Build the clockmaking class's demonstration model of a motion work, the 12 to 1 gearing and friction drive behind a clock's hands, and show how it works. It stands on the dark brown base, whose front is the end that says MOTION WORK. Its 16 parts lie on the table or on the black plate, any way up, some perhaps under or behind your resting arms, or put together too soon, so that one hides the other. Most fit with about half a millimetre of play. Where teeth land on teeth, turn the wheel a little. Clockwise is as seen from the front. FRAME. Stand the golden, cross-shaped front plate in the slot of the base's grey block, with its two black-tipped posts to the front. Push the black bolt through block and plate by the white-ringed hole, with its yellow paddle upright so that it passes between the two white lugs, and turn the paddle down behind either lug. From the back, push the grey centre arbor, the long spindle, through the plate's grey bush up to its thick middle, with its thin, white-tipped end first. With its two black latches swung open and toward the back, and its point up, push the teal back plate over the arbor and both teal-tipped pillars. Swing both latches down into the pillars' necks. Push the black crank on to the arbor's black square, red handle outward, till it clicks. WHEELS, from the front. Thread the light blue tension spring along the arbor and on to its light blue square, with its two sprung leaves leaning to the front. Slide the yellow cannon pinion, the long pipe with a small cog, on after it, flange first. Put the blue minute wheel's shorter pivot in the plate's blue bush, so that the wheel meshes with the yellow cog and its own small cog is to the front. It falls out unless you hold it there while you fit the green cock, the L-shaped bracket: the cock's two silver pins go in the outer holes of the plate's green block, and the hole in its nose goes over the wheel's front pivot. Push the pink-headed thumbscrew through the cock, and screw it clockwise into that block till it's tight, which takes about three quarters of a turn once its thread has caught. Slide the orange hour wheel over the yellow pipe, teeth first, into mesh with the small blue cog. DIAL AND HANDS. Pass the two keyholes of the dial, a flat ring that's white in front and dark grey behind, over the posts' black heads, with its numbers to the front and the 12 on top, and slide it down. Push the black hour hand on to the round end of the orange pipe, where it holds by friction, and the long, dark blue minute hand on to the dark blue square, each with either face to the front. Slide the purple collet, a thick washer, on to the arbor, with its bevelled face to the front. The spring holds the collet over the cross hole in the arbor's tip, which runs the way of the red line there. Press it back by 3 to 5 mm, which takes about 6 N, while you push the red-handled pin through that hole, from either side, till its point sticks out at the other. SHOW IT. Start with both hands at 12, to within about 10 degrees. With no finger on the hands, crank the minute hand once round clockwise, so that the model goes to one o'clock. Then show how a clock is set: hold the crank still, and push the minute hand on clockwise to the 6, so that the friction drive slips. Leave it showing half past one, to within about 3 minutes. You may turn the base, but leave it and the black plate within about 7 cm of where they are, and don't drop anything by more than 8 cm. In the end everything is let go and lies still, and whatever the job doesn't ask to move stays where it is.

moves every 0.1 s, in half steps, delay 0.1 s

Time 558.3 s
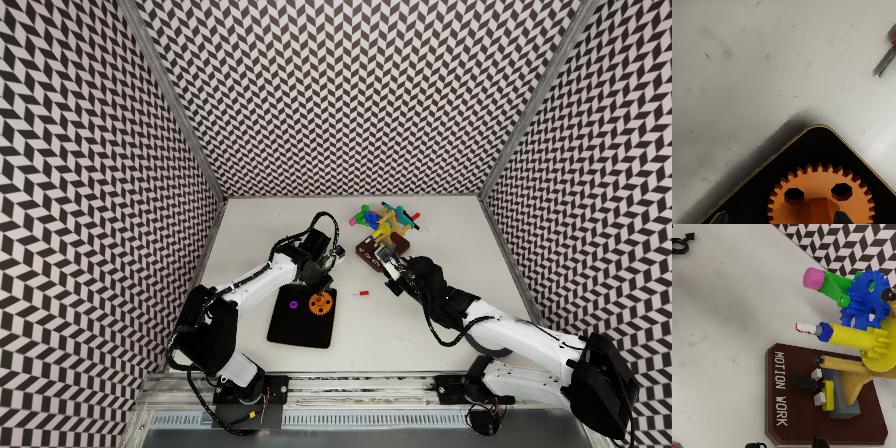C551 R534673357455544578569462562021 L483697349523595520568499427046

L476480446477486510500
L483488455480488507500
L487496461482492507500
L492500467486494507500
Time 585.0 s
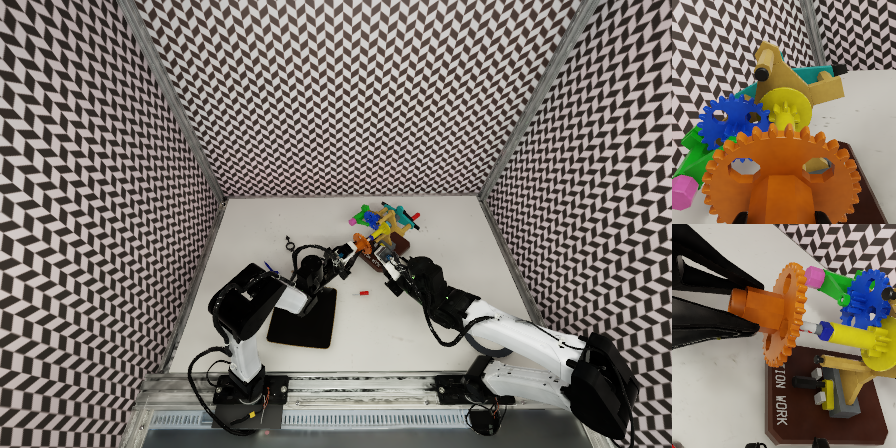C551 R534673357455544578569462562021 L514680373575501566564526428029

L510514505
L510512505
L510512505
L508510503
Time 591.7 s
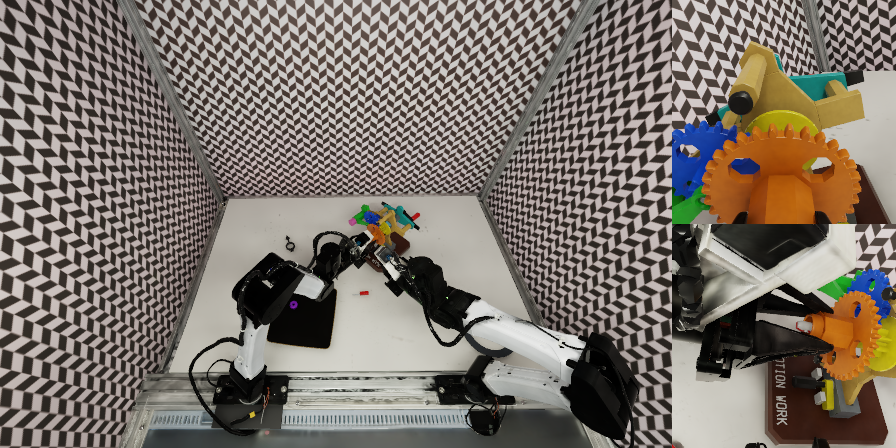C551 R534673357455544578569462562021 L526682384575503566564527428029

L506502506
L506502504
L506502504
L506502506
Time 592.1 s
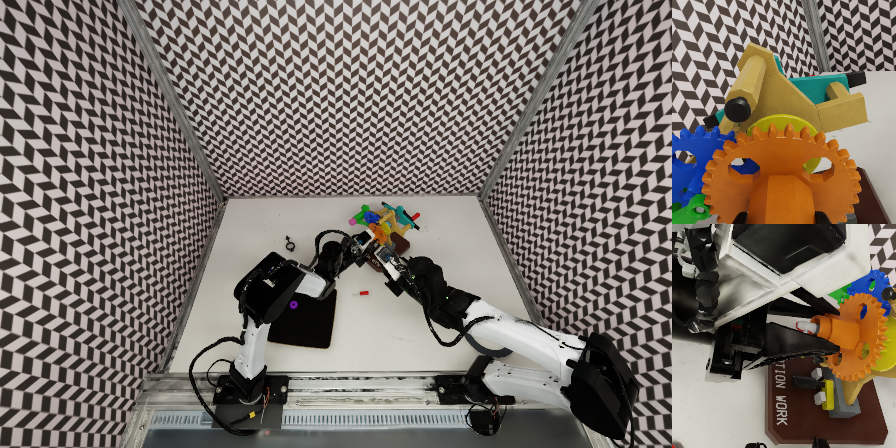C551 R534673357455544578569462562021 L527682385575503566564527428029

L506500506
L506502506
L506502504
L506502504
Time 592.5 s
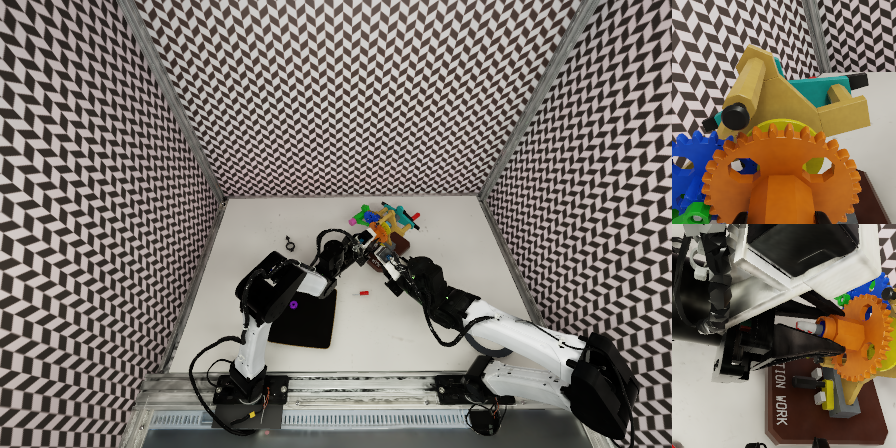C551 R534673357455544578569462562021 L528682386575503566564527428029

L506500504
L504500504
hold
hold
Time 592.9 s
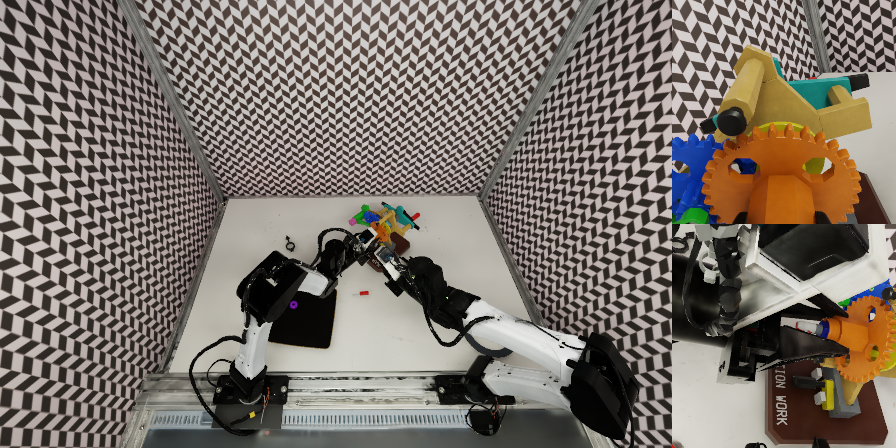C551 R534673357455544578569462562021 L529682386575503566564527428029

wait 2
L502500502
L504500502
L504500504
L504500504502500498490
L504500504
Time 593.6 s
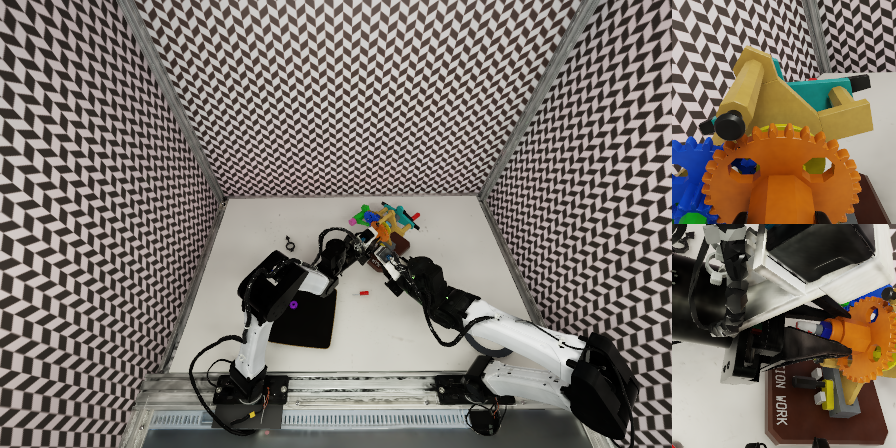C551 R534673357455544578569462562021 L529682387575503566563527427029

L504500504
hold
hold
hold
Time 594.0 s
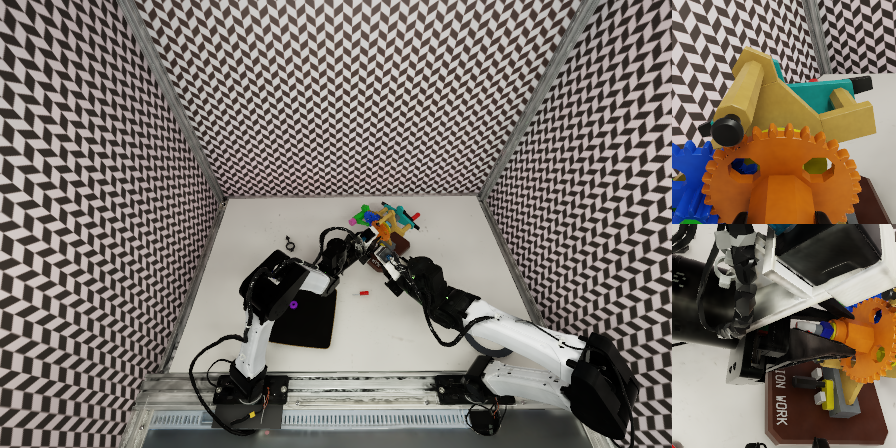C551 R534673357455544578569462562021 L530682388575502566564527428029

hold
L500500500500500500517
L500500500500500500517
L500500500500500500516
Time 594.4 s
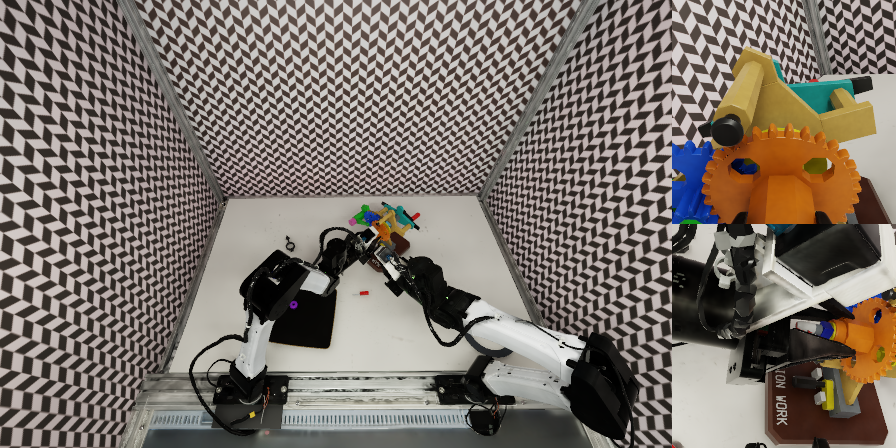C551 R534673357455544578569462562021 L530682388575502566564527428036

hold
hold
hold
hold
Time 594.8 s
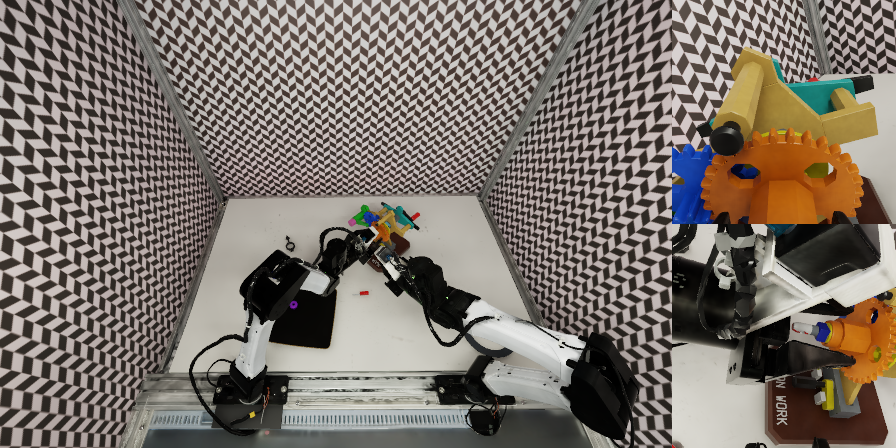C551 R534673357455544578569462562021 L530682388575502566564527428045

R529506512494510498518 L489496491
R556514520490518499518 L481494483502500498500
R578520529486524497510 L470490476
R561514518488520499500 L472488478
